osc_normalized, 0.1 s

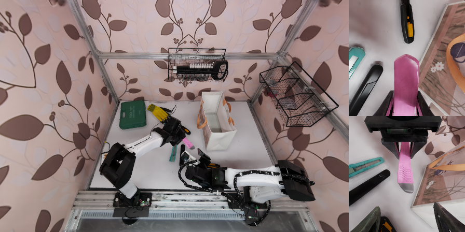R 197 -30 142, 88 18 -44, 44 -63 64, 70. L 324 31 114, 37 -51 -78, 43 -64 63, 29. Camera -127 76 891, 62 1 -78, 1 -100 -1

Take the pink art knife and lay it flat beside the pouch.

[0.053, 0.019, -0.028, -0.018, 0.015, 0.023, -0.39, 0.000, 0.000, 0.000, 0.000, 0.000, 0.000, 1.00]
